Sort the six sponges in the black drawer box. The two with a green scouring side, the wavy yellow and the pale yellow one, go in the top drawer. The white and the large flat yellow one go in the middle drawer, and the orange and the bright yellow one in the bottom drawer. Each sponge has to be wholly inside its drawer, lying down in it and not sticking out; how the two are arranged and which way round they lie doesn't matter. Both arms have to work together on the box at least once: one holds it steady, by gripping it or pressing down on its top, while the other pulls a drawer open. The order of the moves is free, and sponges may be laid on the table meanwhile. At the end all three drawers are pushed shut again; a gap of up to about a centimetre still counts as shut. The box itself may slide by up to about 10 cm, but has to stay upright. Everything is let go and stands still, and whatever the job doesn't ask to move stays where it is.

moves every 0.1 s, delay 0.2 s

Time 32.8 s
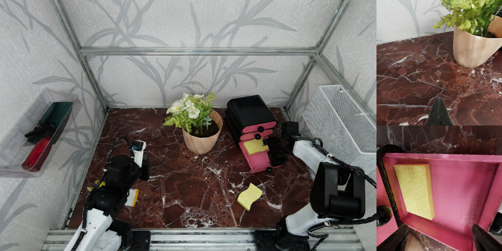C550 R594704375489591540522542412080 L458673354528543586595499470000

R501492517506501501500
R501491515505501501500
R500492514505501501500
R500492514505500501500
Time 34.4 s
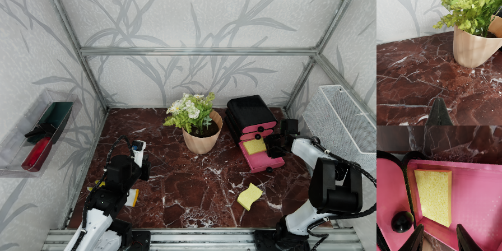C550 R594703384487586550520552417037 L458673354528543586595499470000

R491513534519500504491
R491513532516500503500
R490514529511499502500
R491511519507499501500
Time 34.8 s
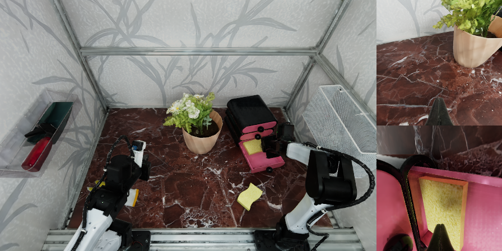C550 R594710392485578561516563424000 L458673354528543586595499470000

R494509512505499500500
R495504509504499500500
R495506506503499500500
R495509504
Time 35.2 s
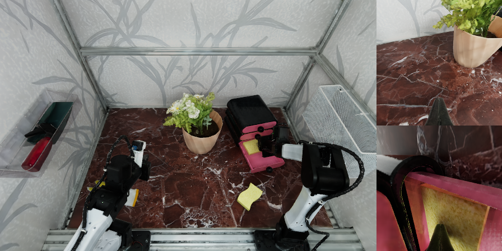C550 R592715398484574565515567428000 L458673354528543586595499470000

R495510503
R495508501
R495507500
R495507497
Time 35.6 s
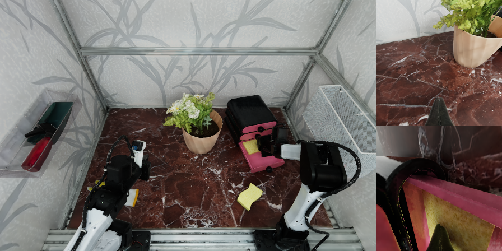C550 R592716400484572567515569429000 L458673354528543586595499470000

R496507496
R497507492495499498500
R498507489492499498500
R498507485488499497500
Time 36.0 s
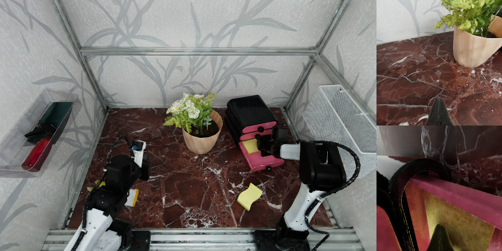C550 R592716400484571568515570430000 L458673354528543586595499470000

R499507482486499496500
R500507478484499496500
R501507476483499495500
R501507474483499495500
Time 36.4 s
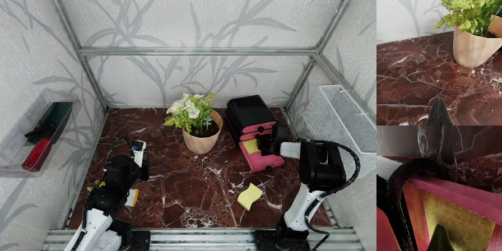C550 R592716400484575564515566426000 L458673354528543586595499470000

R502507472482499495500
R502507470484499495500
R503507468485499496500
R503507466486499496500
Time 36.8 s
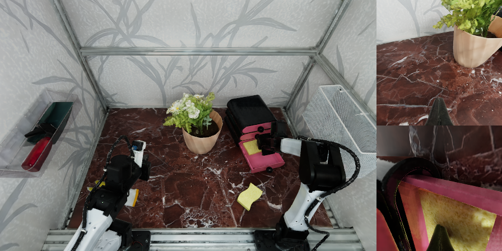C550 R592716398486582556517558420000 L458673354528543586595499470000

R504506466487499496500
R505507466487499496500
R505507466487499496500
R505507465487499496500
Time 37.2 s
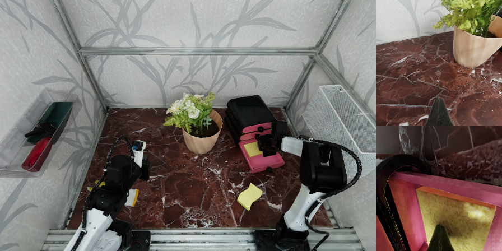C550 R593716394487585551518553417000 L458673354528543586595499470000

R505507465487499496500
R506507464487499496500
R506507464488500496500
R507507463488500496500
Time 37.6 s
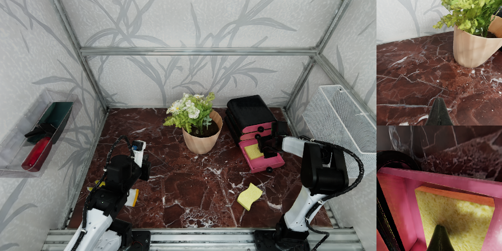C550 R593716391487588546520548414000 L458673354528543586595499470000

R508507463487500496500
R507507467489500497500
R506507472490500497500
R505507475492500497500
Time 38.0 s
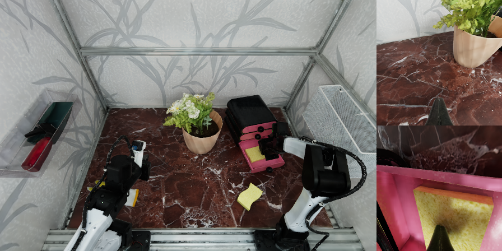C550 R593716386488590542520544412000 L458673354528543586595499470000

R505506477492500497500
R504491477492500497500
R504476477492500497500
R504474479487499496500
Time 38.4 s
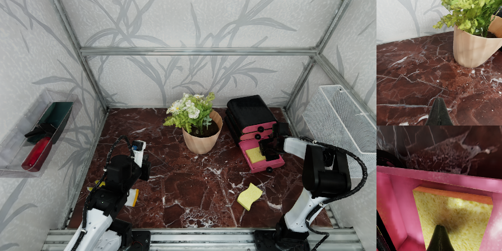C550 R594716385489591540521542412000 L458673354528543586595499470000

R504475487484497495500
R504479492482496494500
R503488488479495494500
R501497480474495493500
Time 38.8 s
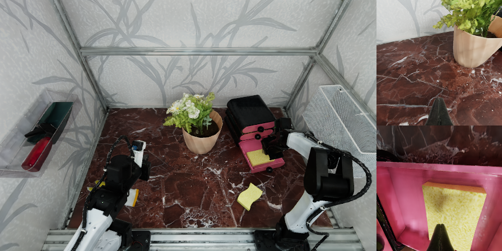C550 R595708382491595531522532408000 L458673354528543586595499470000

R499497478473494493500
R499497481480495495500
R500498482487496497500
R501500483491498498500
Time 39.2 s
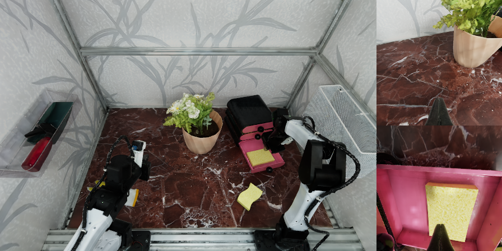C550 R596706382496599513526514404000 L458673354528543586595499470000

R500500489494498498500
R500500494496499498500
R500499496497499499500
hold
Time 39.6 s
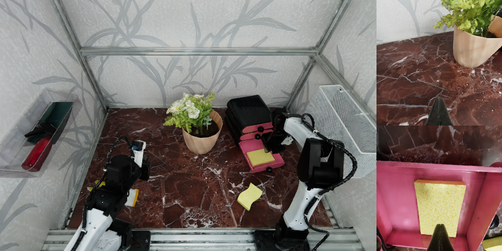C550 R596705378497600505527506404000 L458673354528543586595499470000

hold
hold
hold
hold
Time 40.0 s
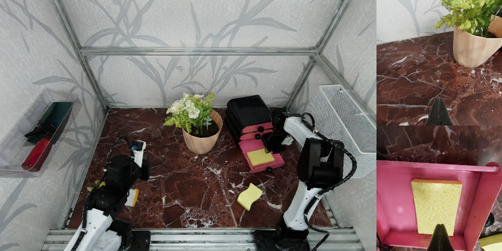C550 R596705378498600503528504404000 L458673354528543586595499470000

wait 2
R498503502501500500540
R497507502502501500540
R495510502502502500540
R495513502502503500540
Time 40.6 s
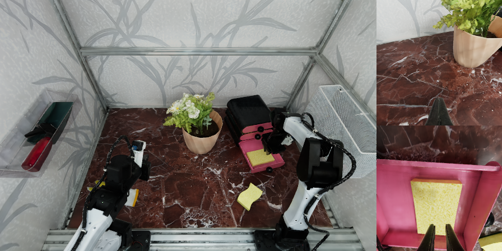C550 R596705378498600503529503404026 L458673354528543586595499470000

R495515500501504501534
R495516500502504501515
R495517500502504501500
R494516500502504501500
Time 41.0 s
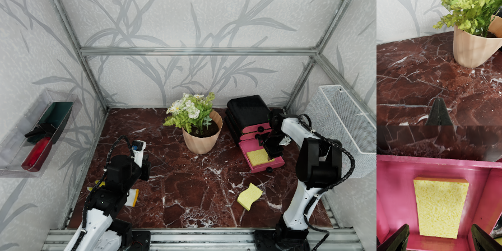C550 R594707379498600505528505404079 L458673354528543586595499470000

R495516501502504501500
R497517501501504501500
R498518499500503501500
R499515498
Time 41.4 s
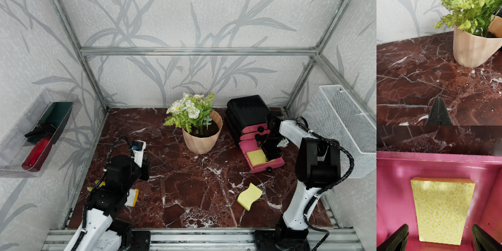C550 R593711379498600507527507404080 L458673354528543586595499470000

R499513498
R499512498
R499514497
R499516496
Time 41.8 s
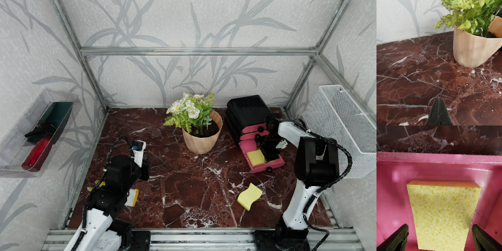C550 R593714379498600507526507404080 L458673354528543586595499470000

R499513497
R499510497
R499507497
R499506497
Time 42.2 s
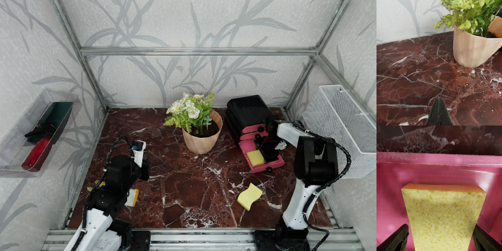C550 R593716379498600506526507404080 L458673354528543586595499470000

R499506497
R499506497
R499505497
R499503498
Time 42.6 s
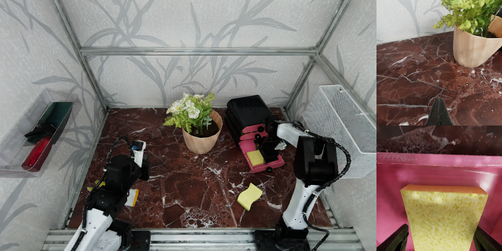C550 R593717379498600507526507404080 L458673354528543586595499470000

hold
hold
hold
R499500500500500501476
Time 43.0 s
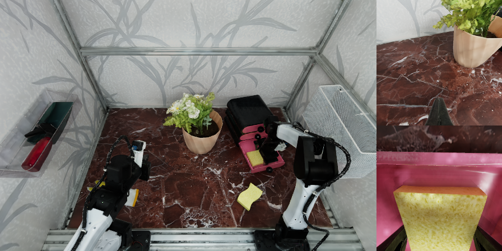C550 R593718379498600506525507403080 L458673354528543586595499470000

R499500500500500501476
R499500500500500500487
hold
hold
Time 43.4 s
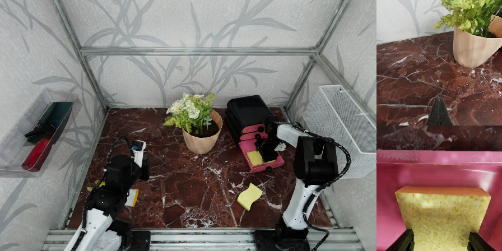C550 R593718379497600506524507403061 L458673354528543586595499470000

hold
R500488498500500500506
R501476496
R501459494
R502442494
R492439490504497500500
R482445482504495500500
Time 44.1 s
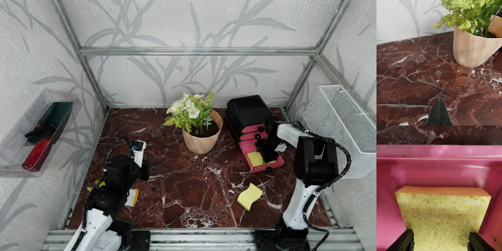C550 R592715377497600503524504403061 L458673354528543586595499470000

R480461478501494500500
R474478473499493500500
R472489470498492499500
R467493467499491499500
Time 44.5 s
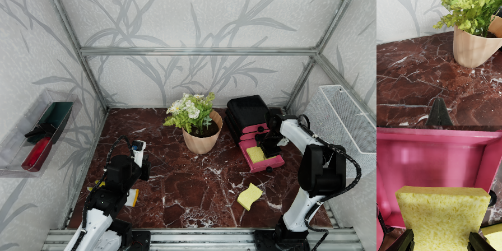C550 R587701374496600508529509405061 L458673354528543586595499470000

R476489478501494499500
R477487481503495500500
R476488481503494500500
R470491475502493500500
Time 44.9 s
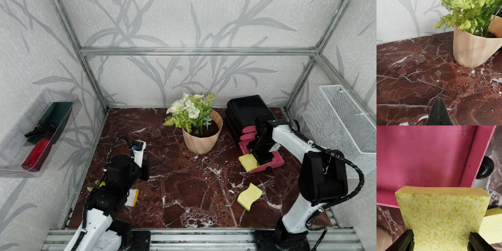C550 R577702365496600504539505408061 L458673354528543586595499470000

R476490482503494500500
R477494484504494500500
R475497483504494500500
R470500479504493500500
